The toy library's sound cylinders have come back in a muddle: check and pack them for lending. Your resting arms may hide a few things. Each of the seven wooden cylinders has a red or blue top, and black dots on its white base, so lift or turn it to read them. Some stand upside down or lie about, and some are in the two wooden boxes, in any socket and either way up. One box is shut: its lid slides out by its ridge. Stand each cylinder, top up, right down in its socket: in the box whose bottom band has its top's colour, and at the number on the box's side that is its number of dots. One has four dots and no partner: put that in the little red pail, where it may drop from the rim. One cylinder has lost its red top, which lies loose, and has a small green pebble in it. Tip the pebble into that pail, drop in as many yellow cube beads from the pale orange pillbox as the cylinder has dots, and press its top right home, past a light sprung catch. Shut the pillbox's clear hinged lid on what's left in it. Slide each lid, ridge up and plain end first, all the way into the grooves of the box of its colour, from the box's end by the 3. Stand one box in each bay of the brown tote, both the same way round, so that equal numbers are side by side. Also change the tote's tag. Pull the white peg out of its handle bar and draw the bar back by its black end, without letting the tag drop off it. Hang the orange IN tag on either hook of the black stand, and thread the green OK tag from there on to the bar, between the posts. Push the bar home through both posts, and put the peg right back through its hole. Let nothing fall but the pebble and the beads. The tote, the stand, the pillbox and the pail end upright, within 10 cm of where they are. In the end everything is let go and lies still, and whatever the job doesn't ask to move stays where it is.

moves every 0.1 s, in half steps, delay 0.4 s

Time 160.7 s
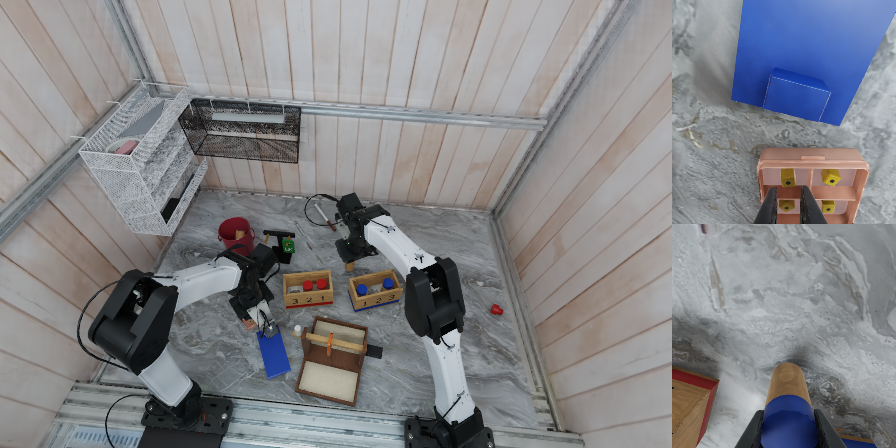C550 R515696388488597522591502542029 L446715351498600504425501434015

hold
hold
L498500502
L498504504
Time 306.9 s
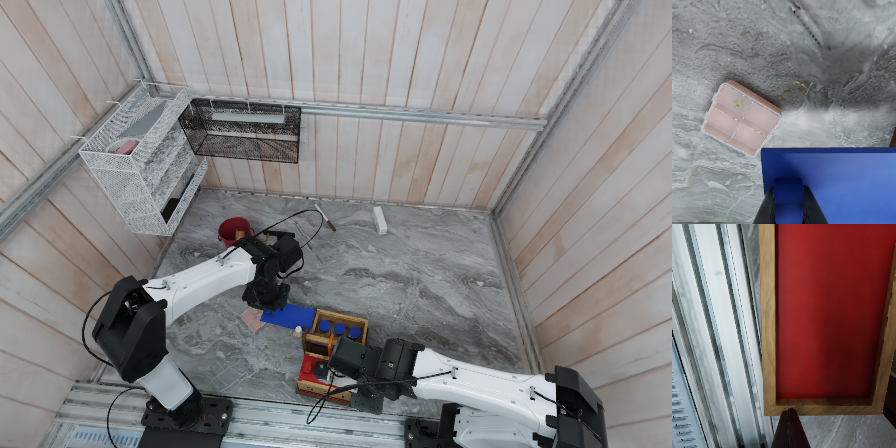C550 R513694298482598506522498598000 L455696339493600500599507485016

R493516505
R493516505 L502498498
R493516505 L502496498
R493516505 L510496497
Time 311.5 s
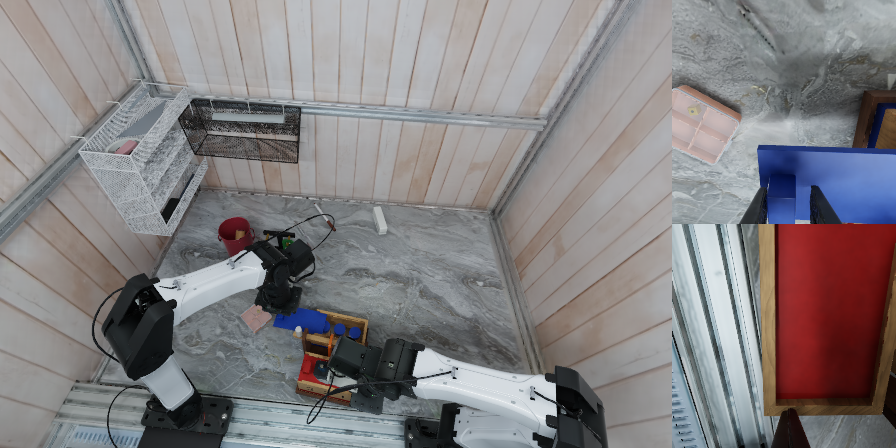C550 R513694298482598506522498598000 L464699337499600499599501486027

R493516505 L514494496
R493514505 L518492496
R493516505 L524490495
R492516503 L524490497
R493516505 L528492495
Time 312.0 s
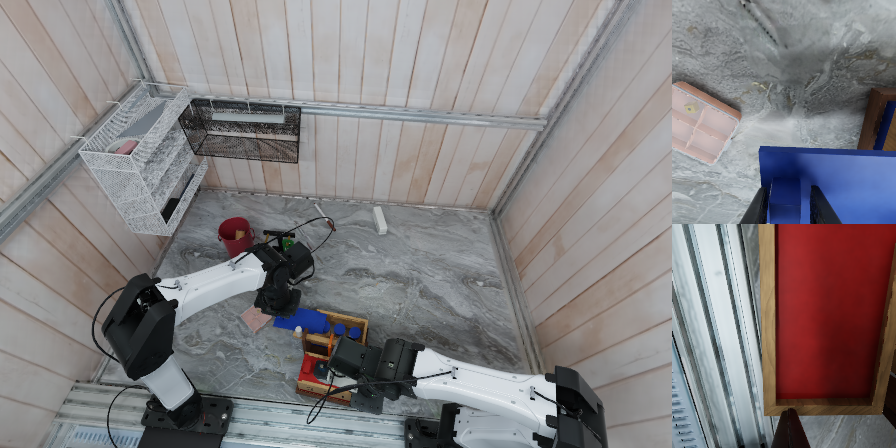C550 R513694298482598506522498598000 L464700337499600498599501486027

R493516505 L529494493498496500500
R493514505 L543494489
R492516503 L555494488
R493516505 L563496485
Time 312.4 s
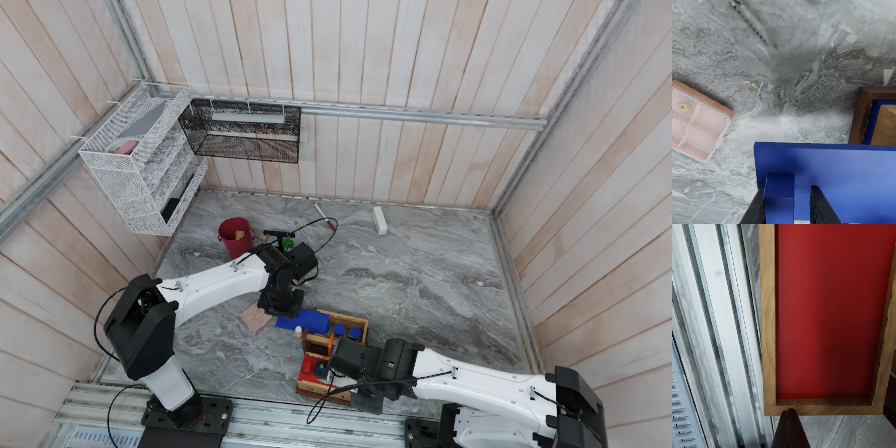C550 R513694298482598506522498598000 L466699336499600499599501486027

R493516505 L562496483
R493516505 L559496485
R493516505 L551498486496498500500
R493516505 L541498489
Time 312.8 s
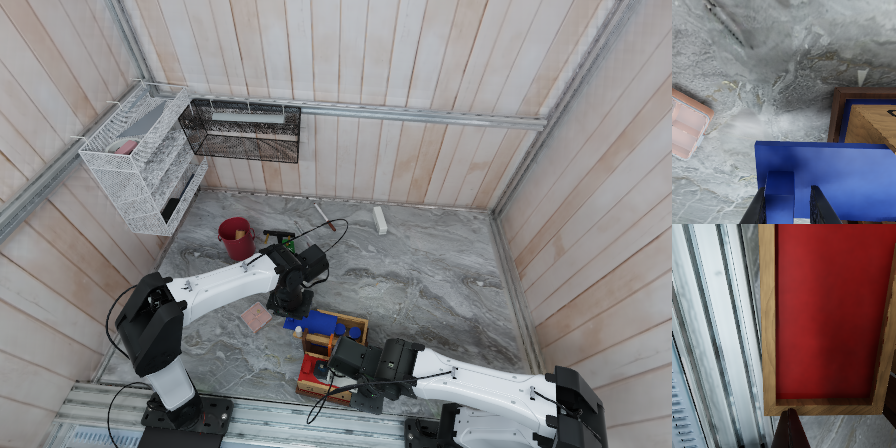C550 R513694298482598506522498598000 L474698335500600499599500486027

R493516505 L523500491
R492516503 L519500492498500504500
R492516503 L517500492
R493516505 L519500492
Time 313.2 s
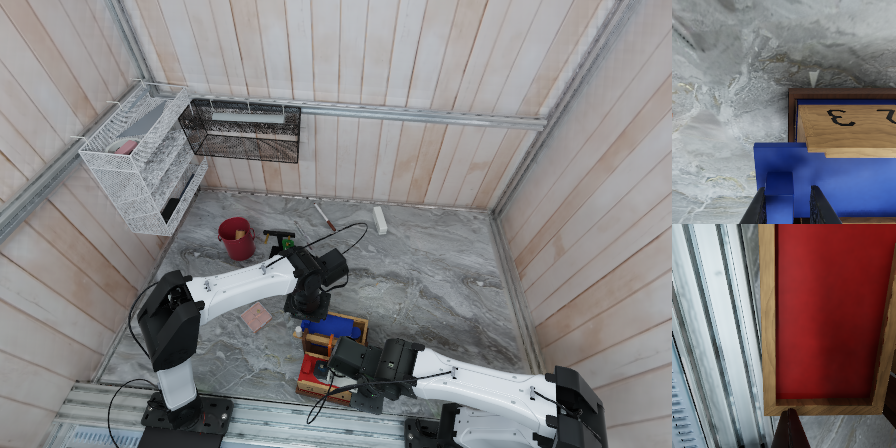C550 R513694298482598506522498598000 L484697333501600499599499486027

R493516505 L517502492
R493516505 L515502494
R493516505 L515502494
R493516505 L515502494
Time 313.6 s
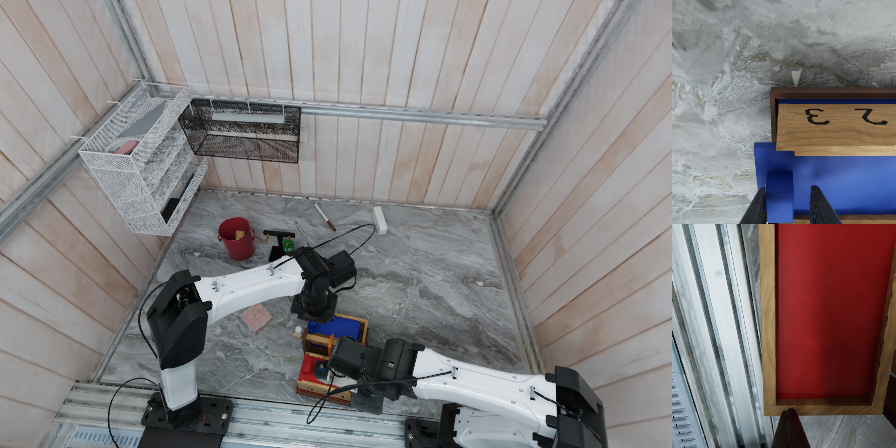C550 R513694298482598506522498598000 L487697332501600499599499486027

R493516505 L509502495
R493514505 L507502495
R493516505 L507502495
R493516505 L508502497
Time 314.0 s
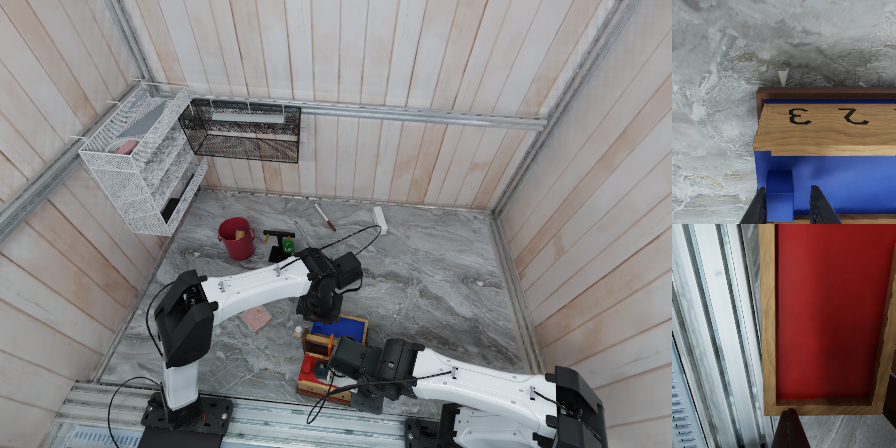C550 R513694298482598506522498598000 L489697332500600499599499487027

R493516505 L508502497
R493516505 L508502497
R493516505 L508502497
R493516505 L508502497
R493516505 L508500497
R492516503 L508500497
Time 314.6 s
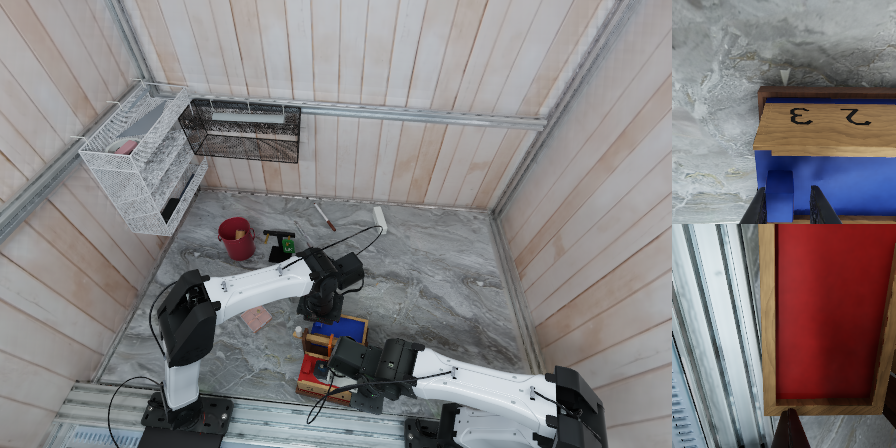C550 R513694298482598506522498598000 L489697331499600499599501487027

R493516505 L508500497
R493514505 L506500497
R493516505 L506500497
R507492495498498498500 L496502498498500498516
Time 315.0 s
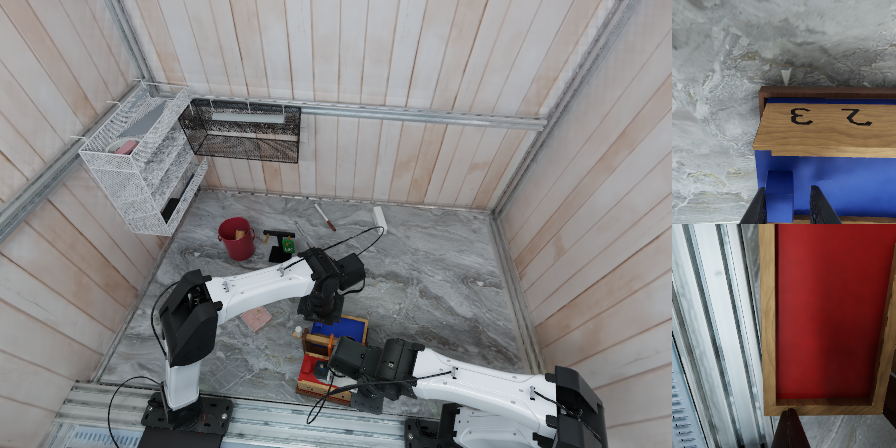C550 R513694298482598506522498598000 L489697331498600499599502487027

R523468487493494495500 L488502501498500500516
R523430489493488507528 L484502504498500502508
R516394496494482521528 L477502507
R506366517499476546533 L477502507
R504358532501470560515 L477502507
R530398565513480565508 L478502504
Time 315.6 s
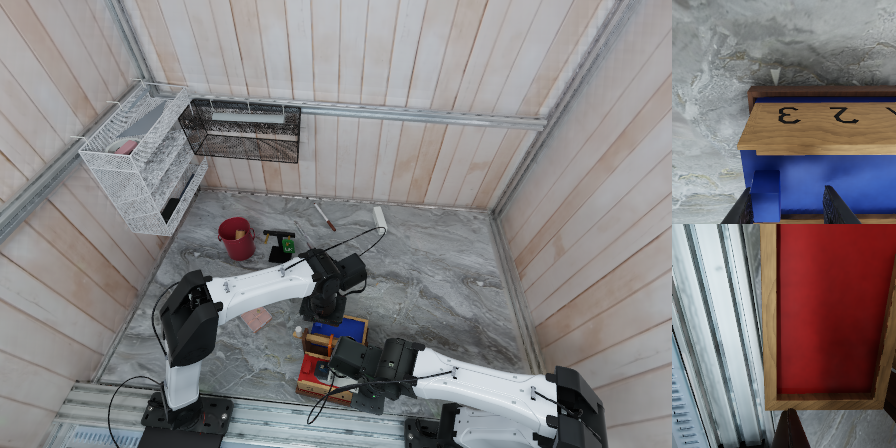C550 R516692297485599504520499598009 L491697331501600498599499486042

R548434587524486566500 L478502502
R554518568516494549500 L475472493497494506500
R543580539506492534500 L472440485493490509500
R509570509502482522500 L473390479489470493490
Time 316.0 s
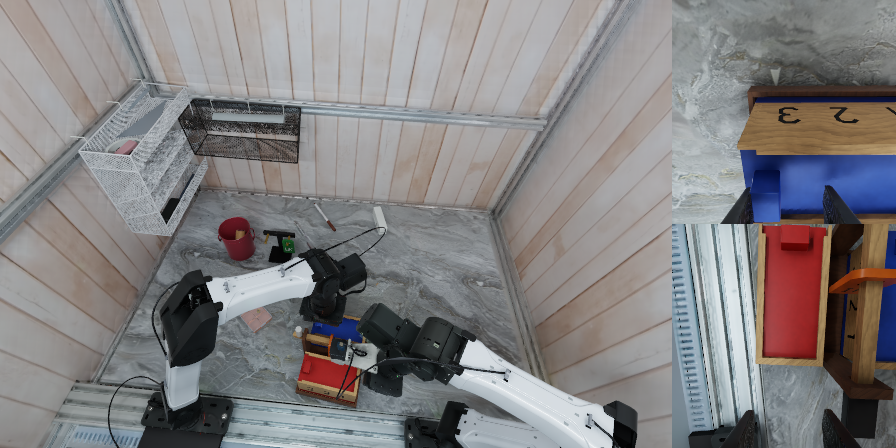C550 R519671306459591507519501598041 L491697331501600498599499486042

R491524505508482519500 L478348480487452477490
R477484513514482517500 L467342476480432470495
R481480508512488515500 L461350472474420469500
R484484504509490511500 L456390467465416474500
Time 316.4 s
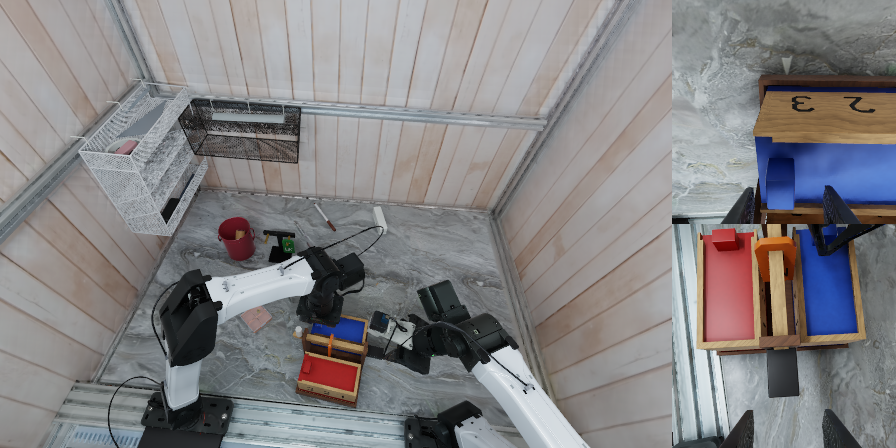C550 R532681314447584510527505596041 L489693329499600494599501489038

R488486503507494509500 L456424465457416479500
R490488503505496507500 L464458468452416481500
R494492503503498506500 L468482467446416484500
R498494502 L462530464443422496500
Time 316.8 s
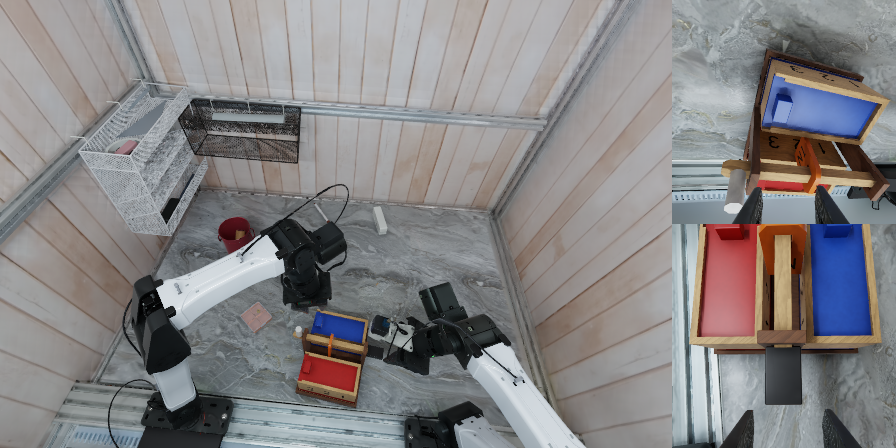C550 R530680315443582510521503598041 L486670327519597488596484525033

L458566465444430504500
L473552475460454505500
L495520489480472498500
L512490501497486492500
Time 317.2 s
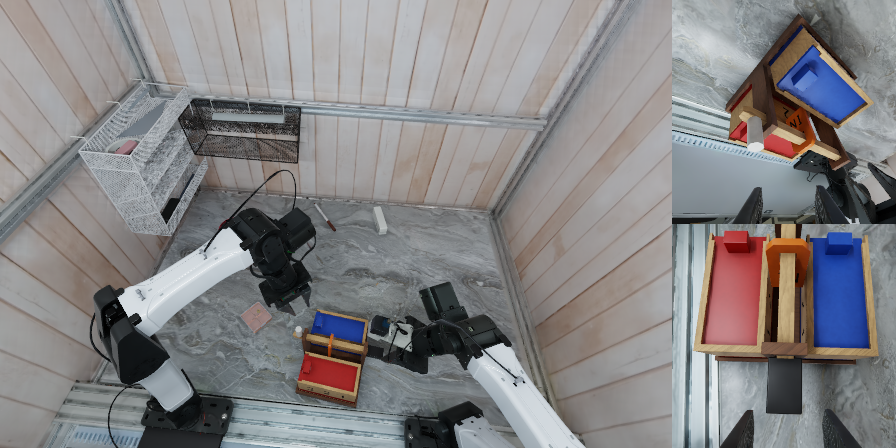C550 R528679315440579510519502598041 L481667322533591476576490564033

L510488501499492494500
L504488498500494496500
L502490496
L500490496
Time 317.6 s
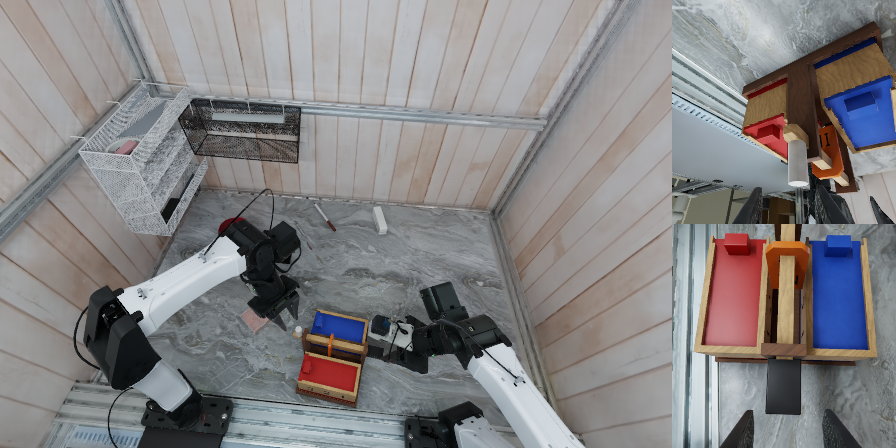C550 R528679315440579510519502598041 L478674319535588467563504578033

L500494498
hold
hold
hold
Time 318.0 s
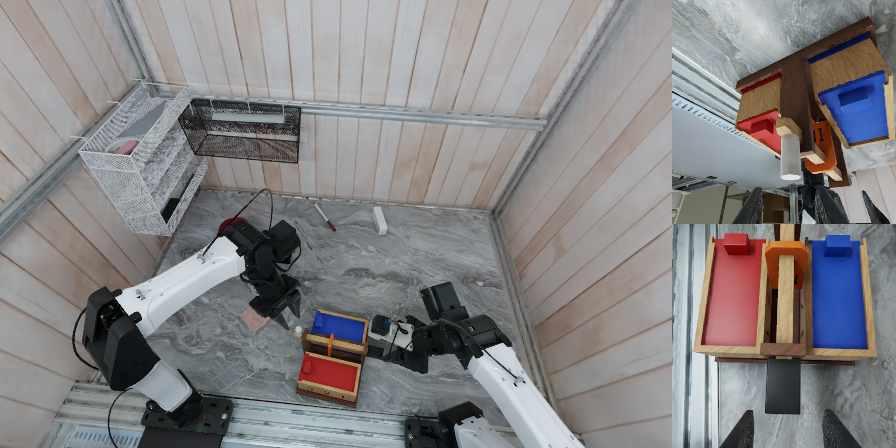C550 R528679315440579510519502598041 L479673319537587468561503579033

hold
R492514497 L506512497
R484526498500504498500 L511520495
R484528500 L511520495
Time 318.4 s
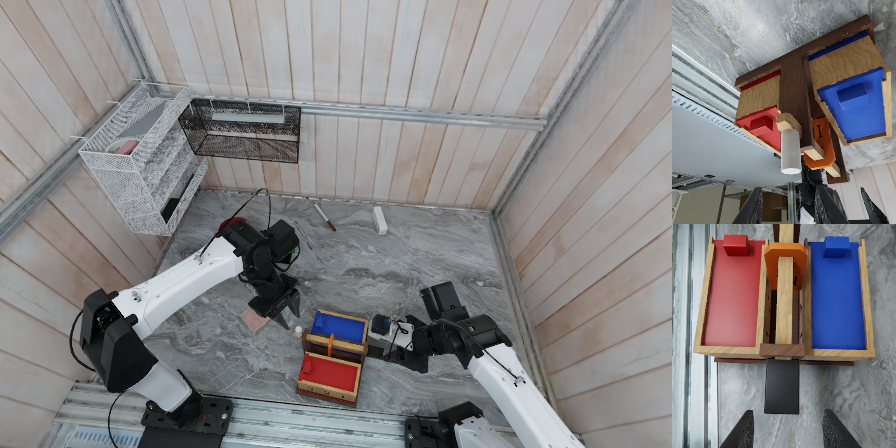C550 R528679316440579511519502598041 L479673319538587468561503579033

R484536502500506498500 L513520494
R487534508500506498500 L516518496
R487534508500506496500 L513520494
R491530509 L512516497
R497524508500504496500 L512516497
R501522506 L512516497
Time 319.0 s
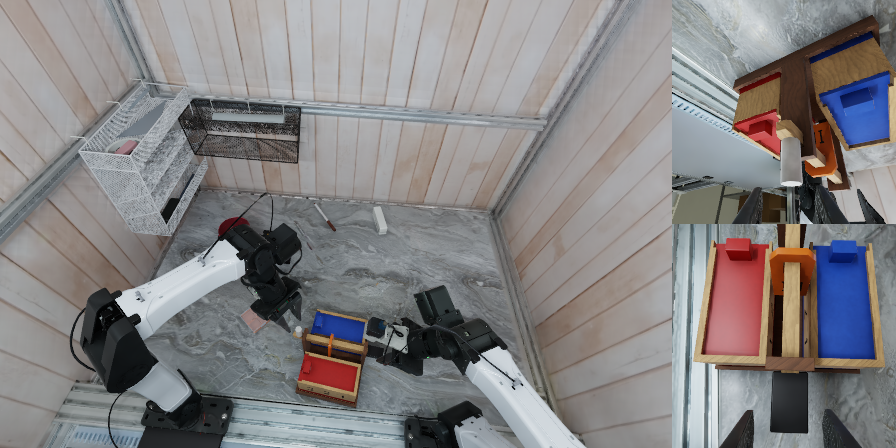C550 R525681315439578511519502598041 L480676318538587468560504580033

R502520502 L511518495
R502520502 L509518495
R502522500 L508512497
R502518500 L506508499
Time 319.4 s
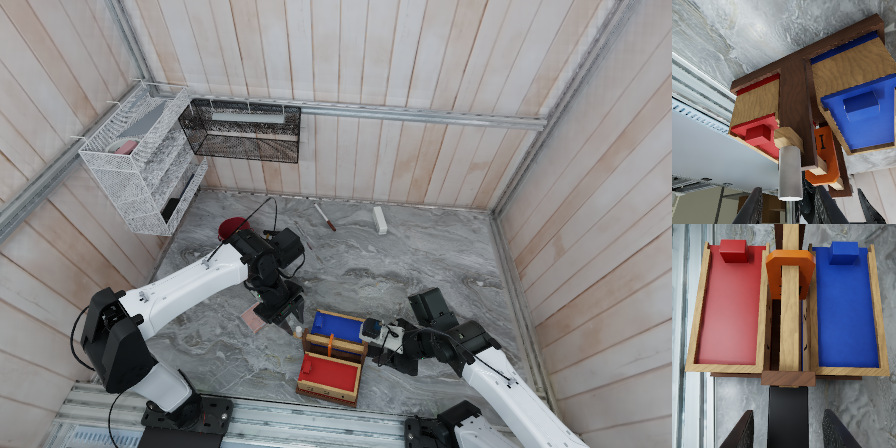C550 R524682316439578512520501598041 L481678318538587468560504580033

R502510500 L506504499
L504502500
L504502498
L502502498
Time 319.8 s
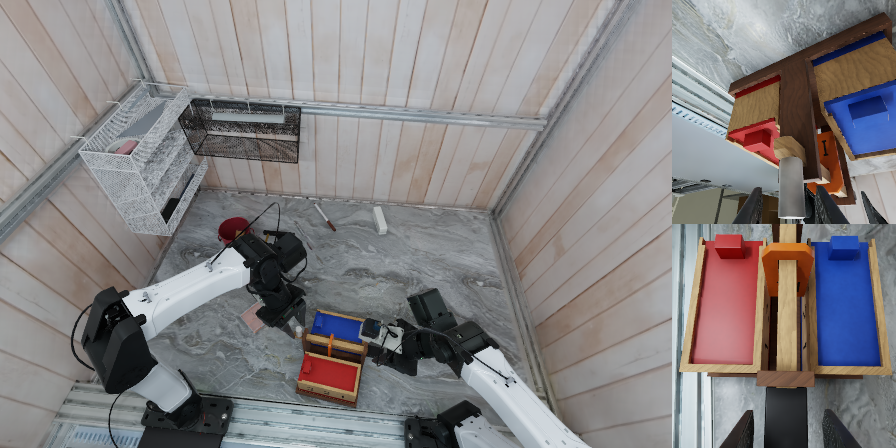C550 R524684316440579511521502598041 L482680317538587468560504580033

hold
hold
hold
R500500498500500500472 L500502500500502502474
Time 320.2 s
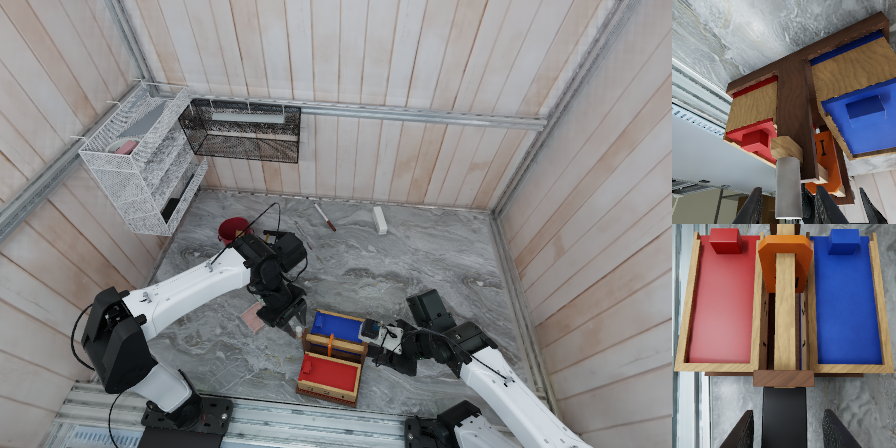C550 R524685316440579512521501598041 L482680317538587468560503580033

R500500498500500500472 L500502500500502502474
R500500500500500500485 L500502500500502502489
R500500502500500500491 L500502500500502502494
R500500502500500500491 L500502500500502502494
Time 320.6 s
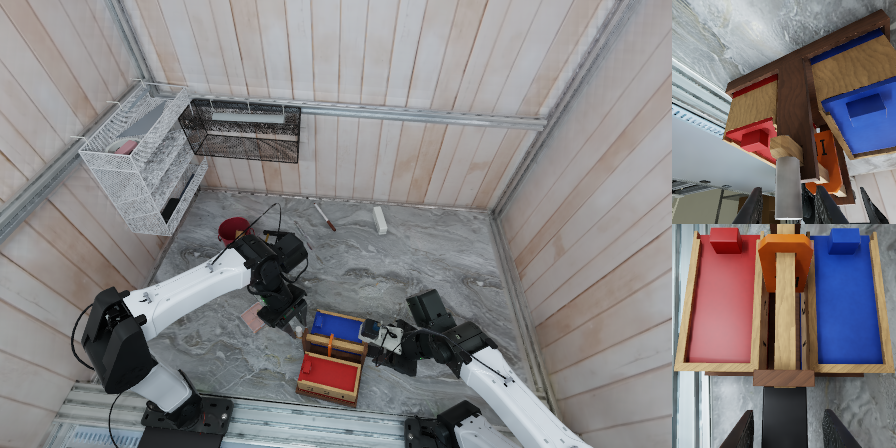C550 R524685316440579512521501598029 L482680317538587468560503580019

R500500502500500500491 L500502500500502502494
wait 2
L498486500
L496472498496500500490
L494468499
L496464498
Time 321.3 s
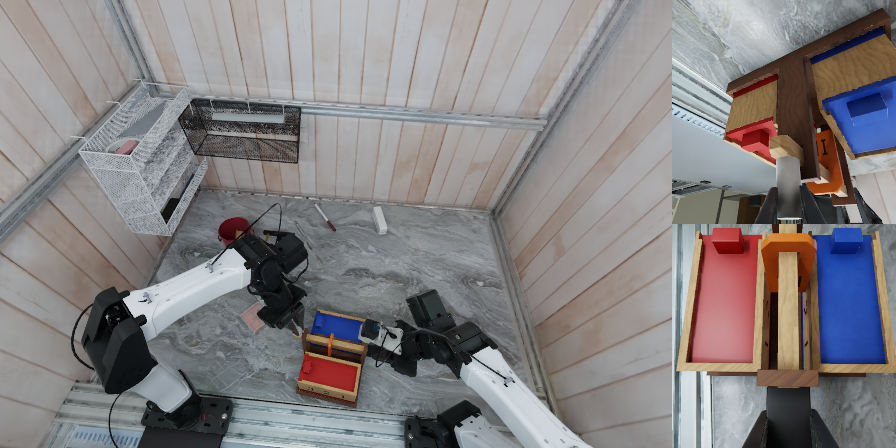C550 R524685316440579512521502598023 L482680317538587468561503579014

L496468498
L498470498
L498472500498498498490
L500474500
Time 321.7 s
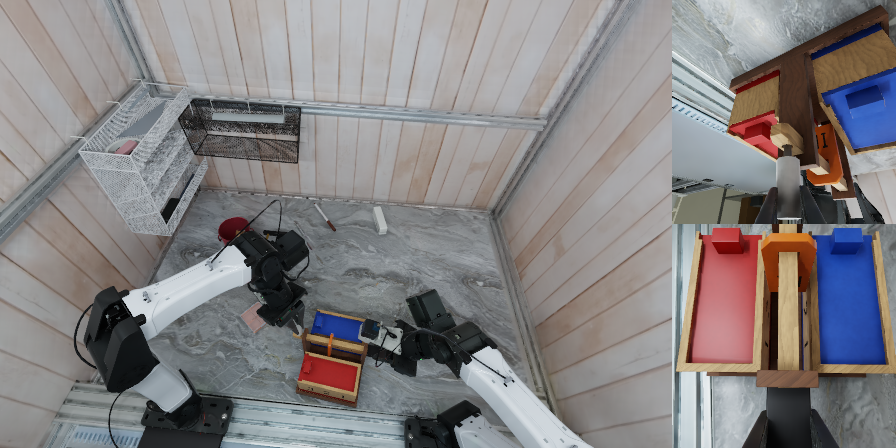C550 R524685316440579511521502598023 L482677317536587467561504579014

L500474500
L500476500500498496490
L500482500
L498486500
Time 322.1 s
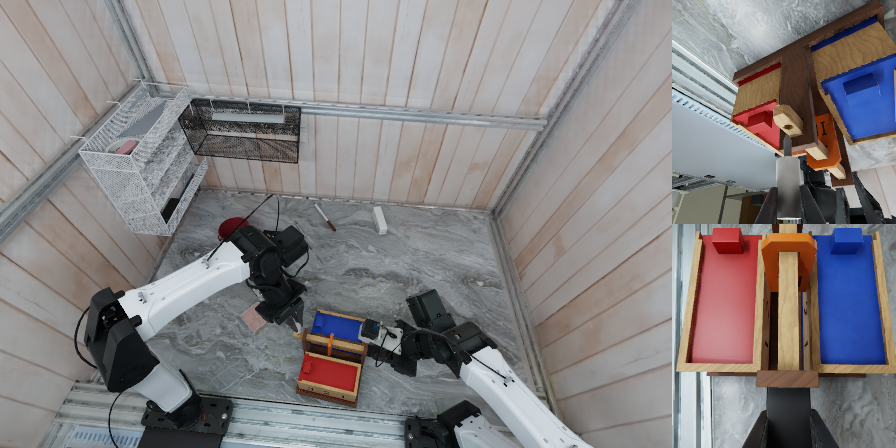C550 R524685316440579511521502598023 L482673317536587467561504579014

L500488502
L500488502
L500488502
L500488502
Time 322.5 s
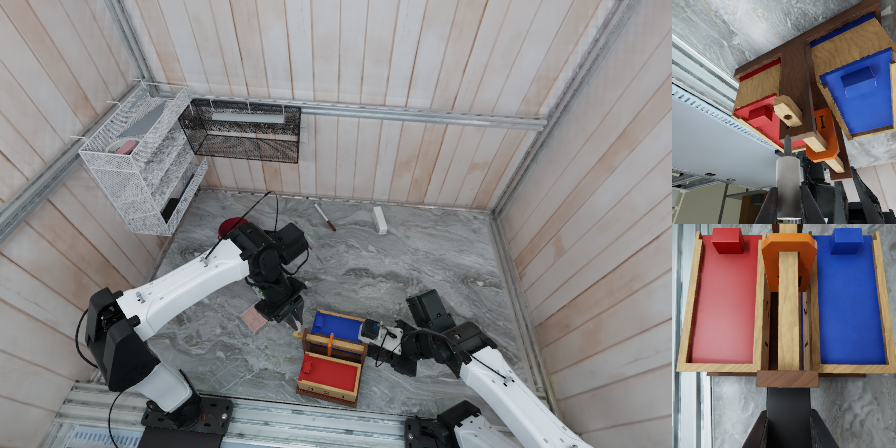C550 R524685316440579511521502598023 L482672316536587467561504579014

L502488502
L502488502
L500492500
L500494500
hold
